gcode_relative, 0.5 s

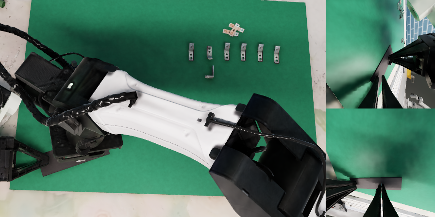R 213 61 23, -6 11 -99, 18 -98 -12, 1. L 198 132 19, 9 -85 -52, -19 -52 83, 6. Camera 1 -3 854, 32 -8 -94, -4 -100 7

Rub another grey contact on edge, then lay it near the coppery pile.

T1 G91 G1 X-13.3 Y41.4 Z0.9 A-0.3 B-0.1 C-0.6 S0.0
T2 G91 G1 X0.0 Y0.0 Z0.0 A0.2 B0.2 C0.0 S7.2
